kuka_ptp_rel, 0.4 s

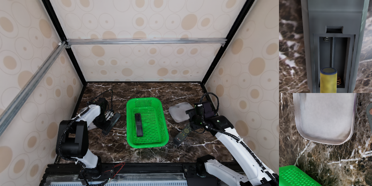R joints 16 55 51 -51 7 86, 253 -255 191, 58 4 -81, -77 -29 -57, 72. L joints -3 91 57 -59 -3 25, 250 299 63, -5 6 -100, -48 -88 -3, 9. Camera -129 65 881, 65 -1 -76, -1 -100 1

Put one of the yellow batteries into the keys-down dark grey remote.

L: PTP_REL {A1 0.15, A2 1.55, A3 -0.10, A4 1.03, A5 -0.02, A6 0.60}
L: GRIP(0.0)
